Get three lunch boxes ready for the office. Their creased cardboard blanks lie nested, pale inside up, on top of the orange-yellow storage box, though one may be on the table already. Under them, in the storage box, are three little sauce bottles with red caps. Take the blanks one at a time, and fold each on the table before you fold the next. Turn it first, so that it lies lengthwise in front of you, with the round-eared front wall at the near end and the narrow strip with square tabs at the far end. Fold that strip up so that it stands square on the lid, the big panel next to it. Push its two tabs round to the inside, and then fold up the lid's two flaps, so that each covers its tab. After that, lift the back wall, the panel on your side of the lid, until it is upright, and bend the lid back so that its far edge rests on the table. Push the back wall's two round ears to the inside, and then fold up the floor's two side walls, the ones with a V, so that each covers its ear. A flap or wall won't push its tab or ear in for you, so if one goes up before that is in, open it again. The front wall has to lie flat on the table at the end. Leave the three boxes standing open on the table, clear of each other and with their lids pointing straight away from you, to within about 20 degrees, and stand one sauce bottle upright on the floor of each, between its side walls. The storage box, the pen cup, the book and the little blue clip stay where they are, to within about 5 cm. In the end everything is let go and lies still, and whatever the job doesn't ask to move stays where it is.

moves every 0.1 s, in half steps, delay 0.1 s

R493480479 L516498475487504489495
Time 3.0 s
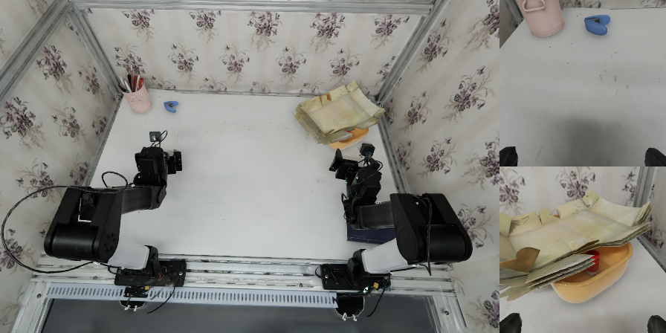C559 R587681372515518597599504484087 L424691376478544587597515518087

R487458457 L531496453474508478495
R461426448489498488495 L554488417457512460492
R440412451474496475495 L573490394443516448492
R421446499442494450492 L588504372427520440492
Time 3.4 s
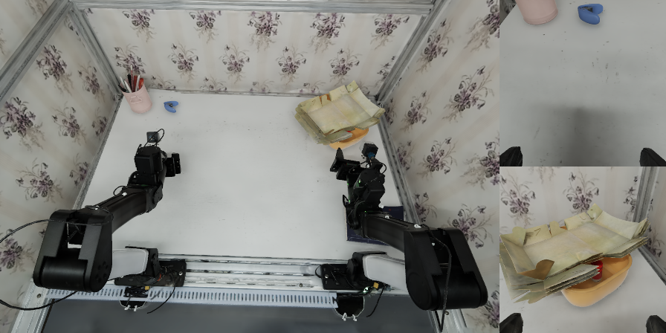C559 R582669367513514598599503487084 L427686369485553583599506514079

R419488539416498428492 L592524351413520437492
R421532568397500409492 L594534338406522436492
R425550566392498398492 L595528331405522434492
R431538557397494395492 L585516350419518443492
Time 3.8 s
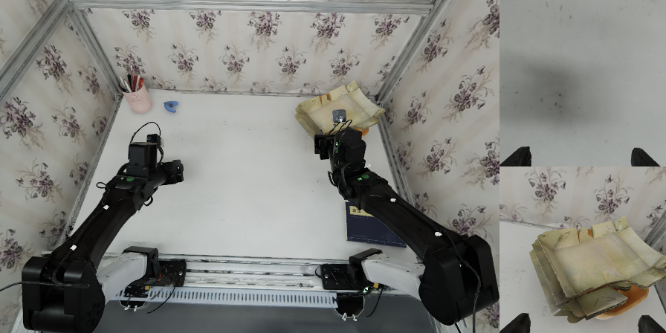C559 R561659380514544589594466502072 L441684350516580557597478505065

R437506554408492398492 L572506372432514449492
R468536557423492413492 L554500405450510461492
R500580557432494426492 L539492432464506470492
R533602534451498447492 L527488459479504480492
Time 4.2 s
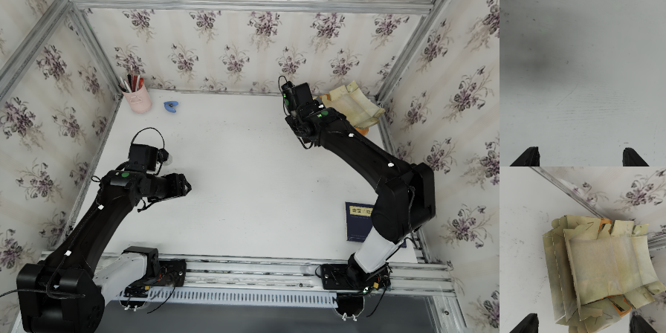C559 R548659394528562573576439523062 L449685335534588534592462507055

R542586529470500467492 L517486477488502486492
R539548519487502482492 L510488490493500492492
R530522520499502489492 L506488494496498493492
R516512516503502494492 L505488497497498495492
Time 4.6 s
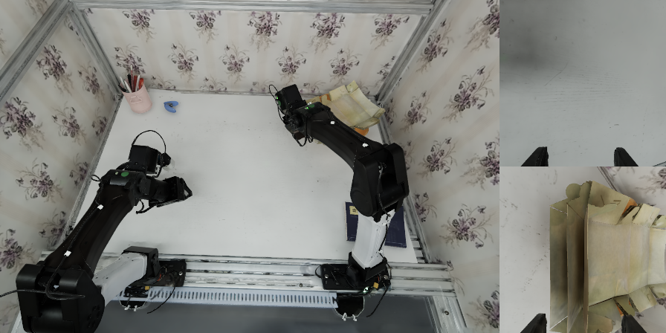C559 R552673399538569562565433535050 L451685332539588528590458508043

R509512511501502495492 L506488499497498495492
R508510507501502495492 L504488500500498496492
R507508505500502496492 L502494499499498498492
R509506504500502496492 L501498497499500498492
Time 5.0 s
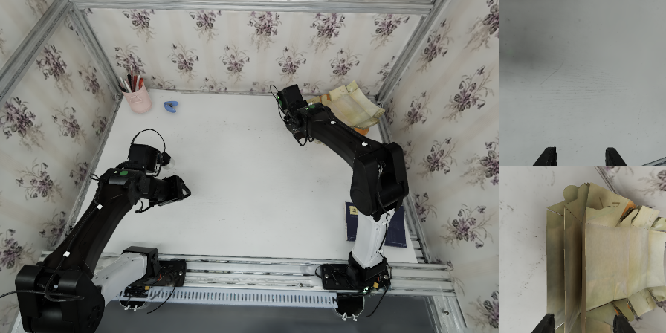C559 R553673400538568562564432535038 L452684332540587527590456509031

R509506504500504496492 L500498500500500500492
R509506504500504496492 L498498501502500499492
R506504503501502497492 L499498503503500501492
R504498502502502499494 L498500501501500502492
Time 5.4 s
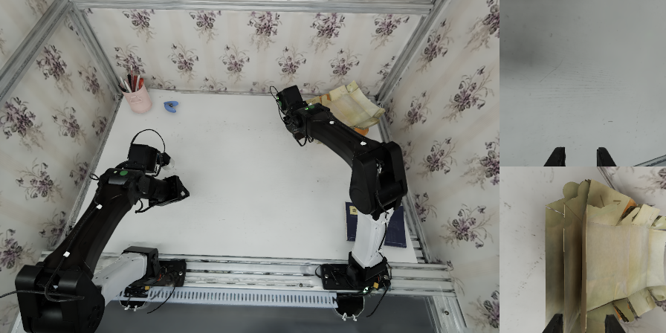C559 R553675400540568562563431535027 L452684331541587527589456509019

R501494502 L500500500501500502493
R500496500 L500502500501500502494
L500502500500500500495
L498502501500500500495
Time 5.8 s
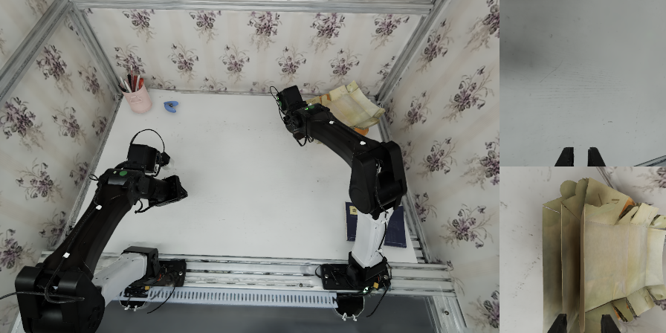C559 R554674400540567562563431535023 L452683331541587527589456509005

hold
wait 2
R505506509
R513514518
R521530532
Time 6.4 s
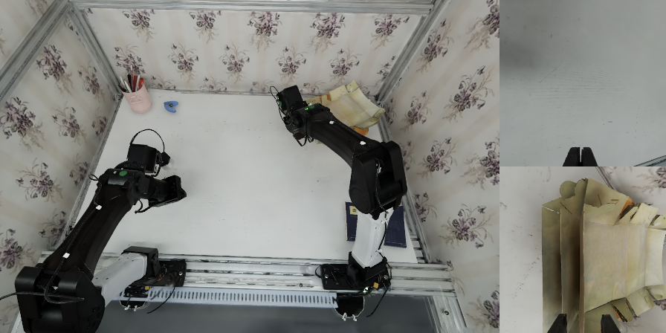C559 R554674401540567562563430534023 L452683331541587527589456509000

R526546542
R521548541
R511542535
R500528525501494502500
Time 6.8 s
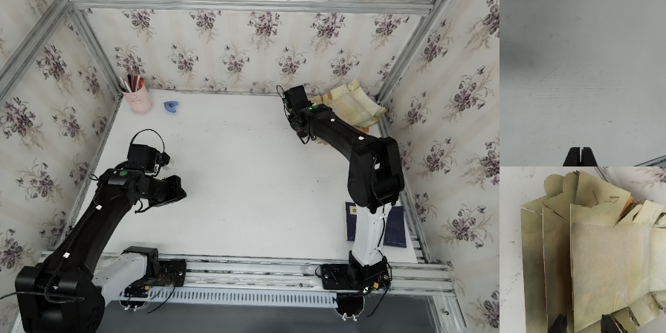C559 R559679406543567561564430532023 L452684331541587527589456509000

R500522521
R498518513499496503495
R498518508497496502495
R497518502497496502492
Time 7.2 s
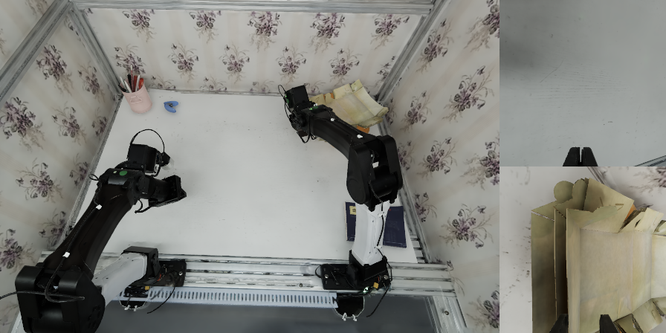C559 R560680409542565563564429531019 L452684331540587527589456510000

R494516501497496502492
R494514501497496502494
R494514501495496503500
R496514500496496500500
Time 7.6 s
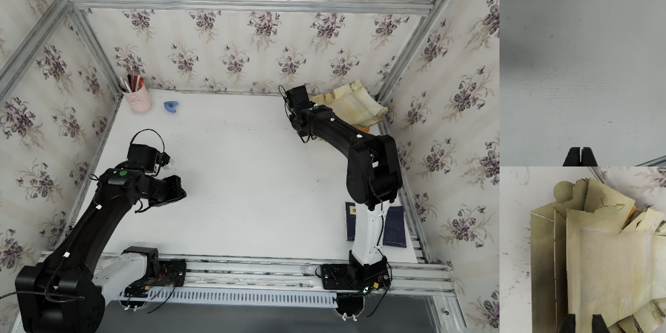C559 R560681409542566563564430531010 L452684332541587527589456509000

R497510499
R497504499
hold
hold
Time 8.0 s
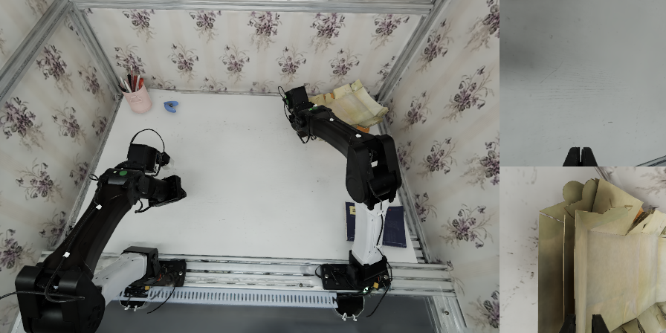C559 R559682409541567562564430533010 L452684332541587527589456509000

R500502500500500500495
R500502500500500500495
R500502500500500500495
hold
hold
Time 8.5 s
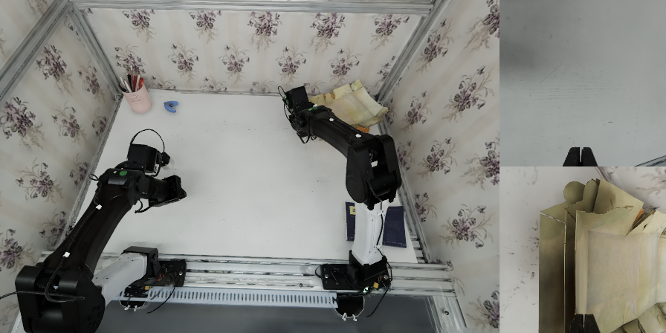C559 R559682409541567562564430533000 L452684332541587527589456509000

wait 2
R496490498503500494506
R493482495507500484500
R488464491515502471500
R481446488522502458500
R473420485534502439500
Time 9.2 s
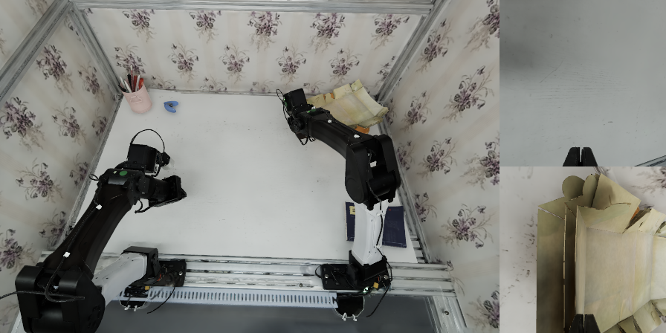C559 R559683408545562564558425532000 L452684331541587527589456509000

R473396485544504427500
R479366484552506417500
R483336487558508416500
R480298481552510438500
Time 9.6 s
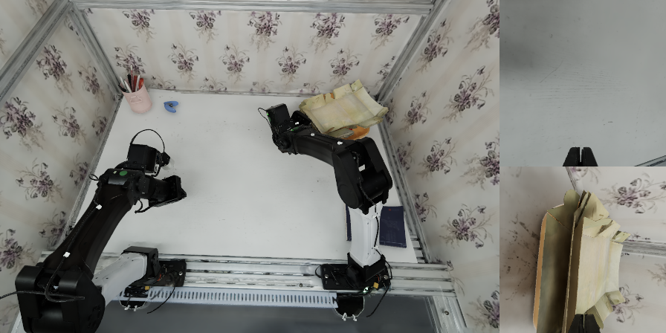C559 R553678406558534574524406524000 L452684331541587527589456509000

R476266474547512457500
R453288434538498478500
R439326397528484493500
R427386364519468501500
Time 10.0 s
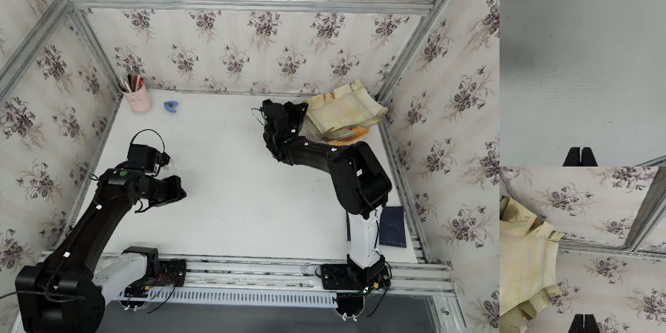C559 R547656403561506579499400508000 L452684331541587527589456509000

R421434356514460504500
R420470359510456506500
R417482366508452507500
R415480367508450509500
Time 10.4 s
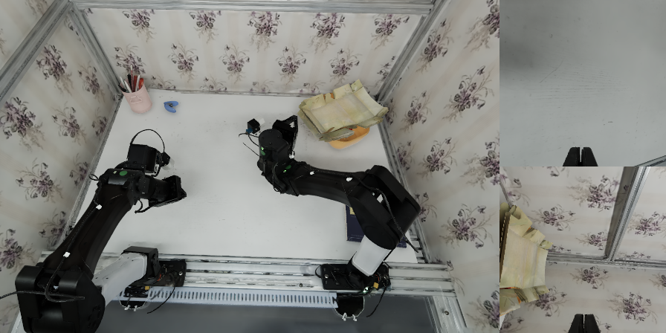C559 R533649380542502591495400505000 L452684331541587527589456509000

R416476364509450511500
R416476364508450514500
R418482365506450515500
R418486365504452516500
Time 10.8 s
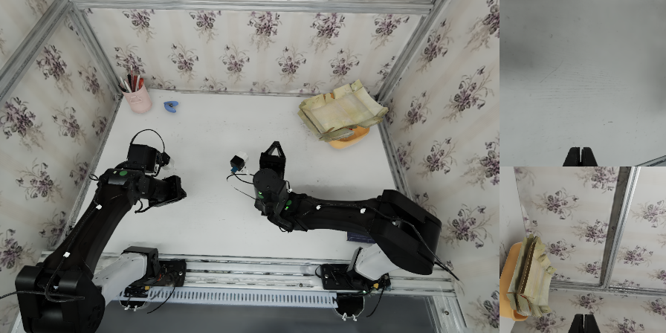C559 R518651357515502599493400503000 L452684331541587527589456509000

R421488365504452516500
R423490364502452515500
R426490365502454515500
R431504371500458516500
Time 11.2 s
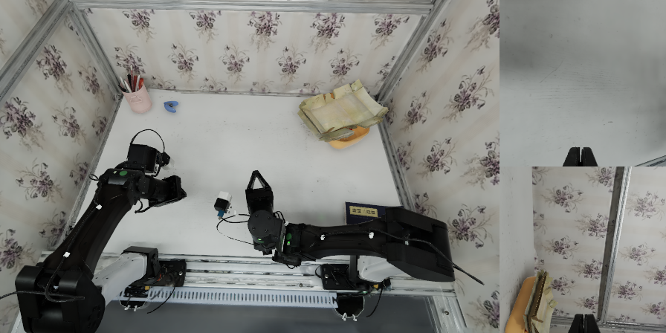C559 R503653335485502599493400501000 L452684331541587527589456509000

R436522380499462514500
R460572422496476514500
R479616459495488512500
R495640482482498513500
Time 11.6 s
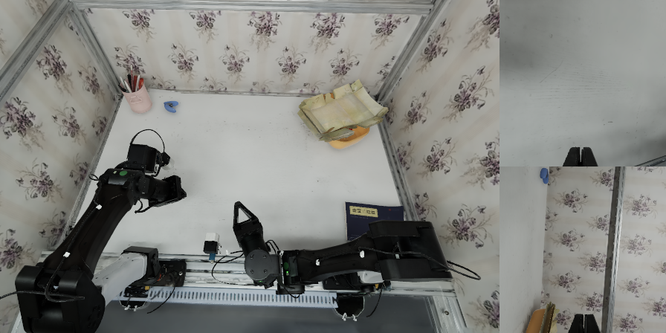C559 R492662317464503593492400500000 L452684331541587527589456509000

R497634483470502520500
R496602477442504528500
R492596470422502524500
R494584473416502518500
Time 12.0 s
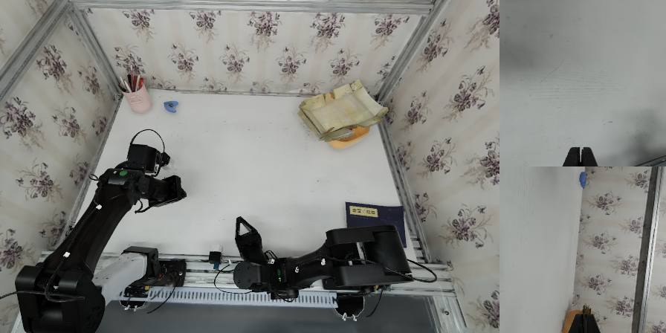C559 R492685315464517592494401516000 L452684331541587527589456509000

R505576481416502511500
R514566488427504505500
R513552495436504502500
R504530491452502504500
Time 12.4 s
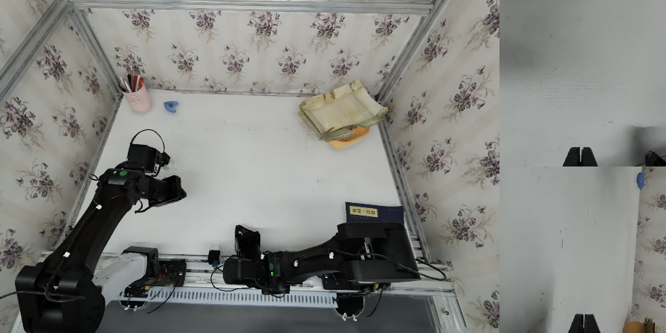C559 R493699314465551578497416554000 L452684331541587527589456509000

R496512489463500507500
R491496489475500509500
R488484491484500509500
R487474494492502509500
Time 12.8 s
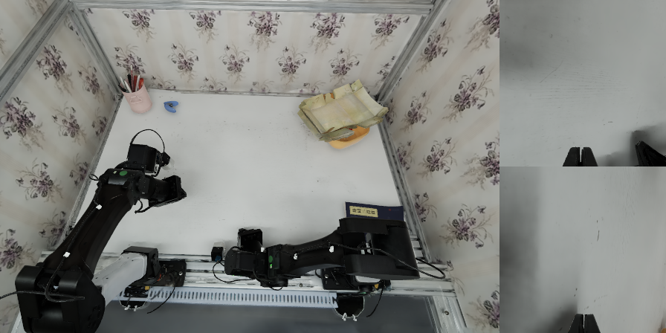C559 R494704313466562570496424565000 L452684331541587527589456509000

R486470496496502509500
R488470500497502511500
R490470499499502510500
R491474500498502508500
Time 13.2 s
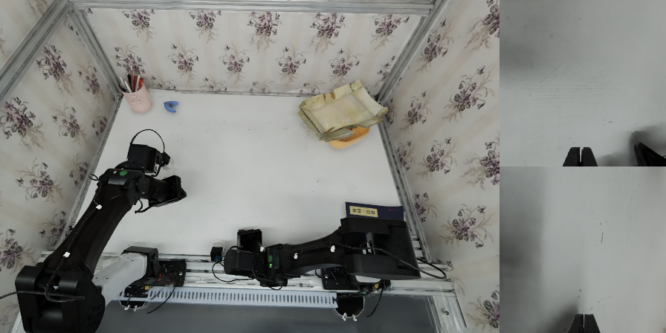C559 R494703312465563569497426567000 L452684331541587527589456509000

R494482501
R498494501
R503502501
hold
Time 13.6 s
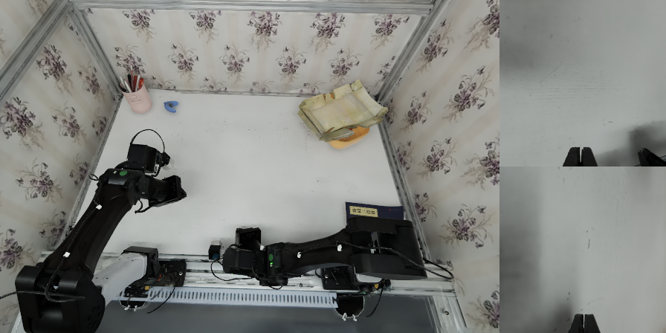C559 R492700312463563569500426568000 L452684331541587527589456509000

hold
hold
R508470507
R514438513
R526390525501502502500
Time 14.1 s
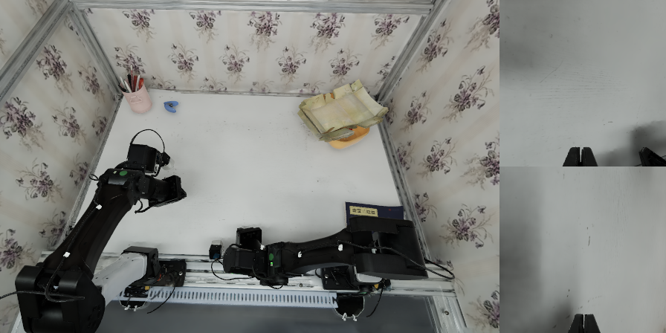C559 R493699312464563569500427568000 L452684331541587527589456509000

R531360531501502502500
R557380552496526509514
R583414573490550515507
R601468585483572523505
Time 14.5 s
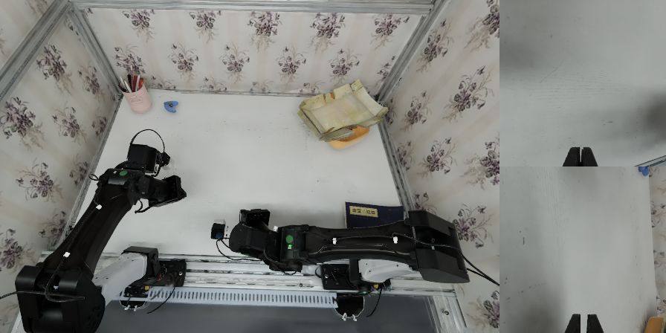C559 R497676320463559571515428568007 L452684331541587527589456509000

R607494591480586530500
R603496591481592539506
R596486592483596547500
R593484594486600552506
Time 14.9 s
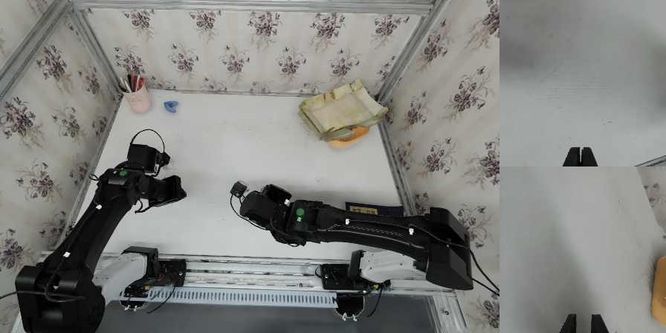C559 R513672335485563576554441559011 L452684331541587527589456509000

R592492593486600552500
R593500590489600550507
R591500587493598548505
R587500584500598548507
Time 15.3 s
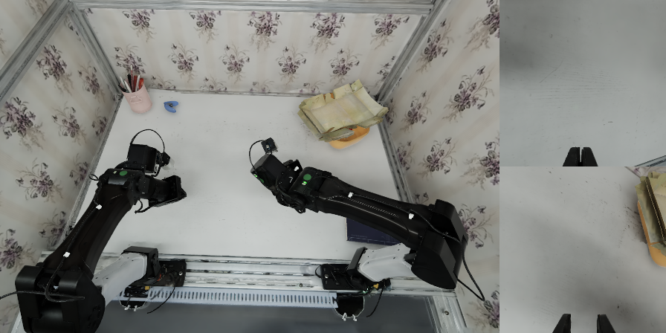C559 R529668352509566575591464522018 L452684331541587527589456509000

R585500585506598547505
R587500584510600545507
R587500584513600543505
R590498585515602542507
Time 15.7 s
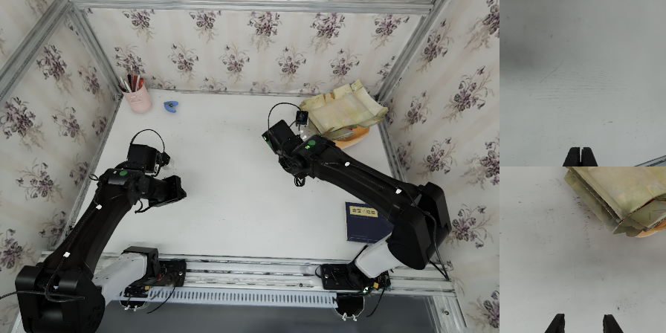C559 R543665367528569567595489471027 L452684331541587527589456509000

R590498582514602540500
R599518584512598537506
R603538584509590532500
R586566562502560520500
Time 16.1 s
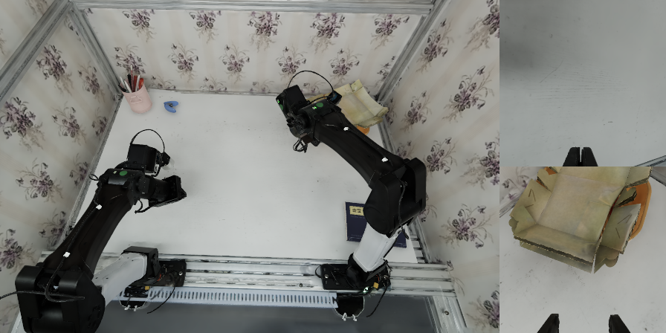C559 R557663384544571555567515427034 L452684331541587527589456509000

R562580541496534509500
R532570521494512501500
R513558518
R502548512
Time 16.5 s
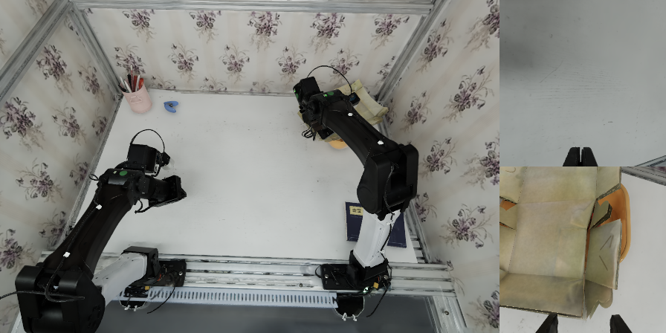C559 R569670391549574546548521415035 L452684331541587527589456509000

R498540508494498497500
R500536504493496495500
R501534502493498495500
R501534502492498493500
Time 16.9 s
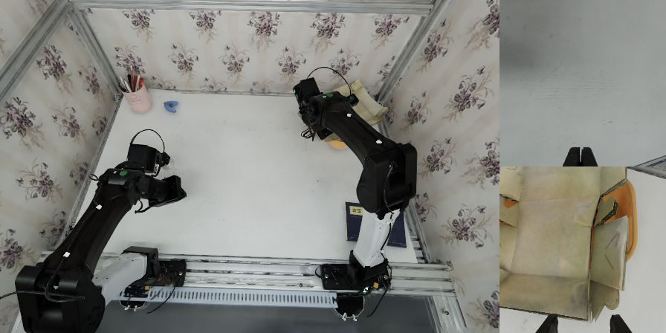C559 R568671392548574547547523415035 L452684331541587527589456509000

R502534499492498493500
R502530499492498493500
R502518499494498494500
hold
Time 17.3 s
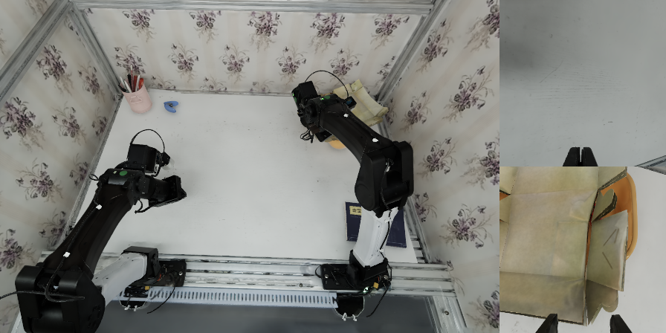C559 R568675392549575545548519414035 L452684331541587527589456509000

R502496499
R502496499
R502496499
R502494499
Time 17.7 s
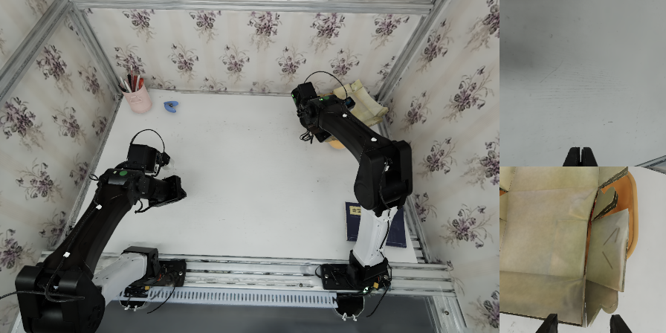C559 R568676392549575544549518415035 L452684331541587527589456509000

R502496499
R502496499
hold
hold
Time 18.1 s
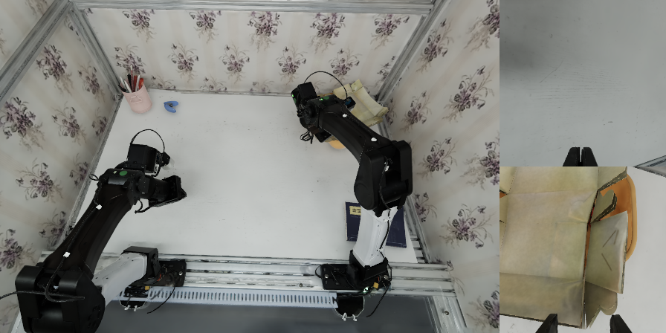C559 R569676392550574544549518415035 L452684331541587527589456509000

R506506506501500502500
R510514510500502504500
R518524520501502506500
R525534527502504508500
R520542528500502509500
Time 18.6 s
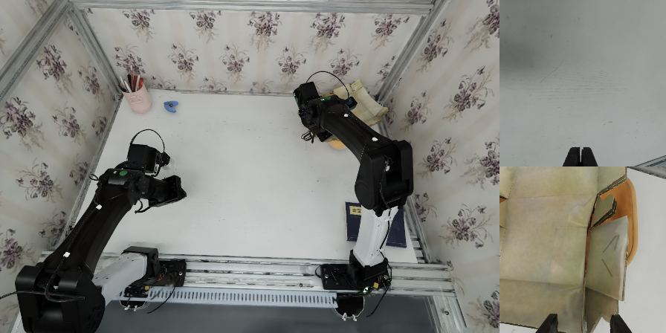C559 R571676393551574545547520414035 L452684331541587527589456509000

R509542525499500510500
R499534519498498508500
R495526515499498507500
R494520510499496507500
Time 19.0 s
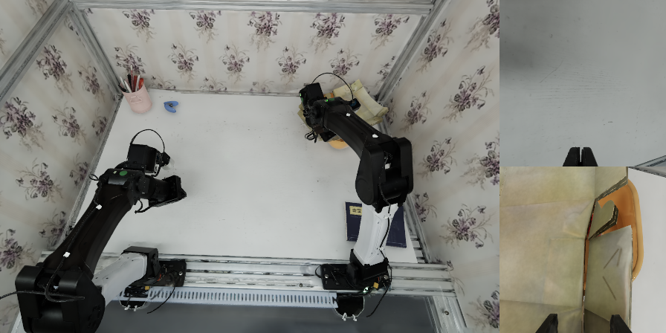C559 R574680396551574544545521413035 L452684331541587527589456509000

R495518507499496507500
R494516506497498506500
R494512506497498506500
R492510507499498505495
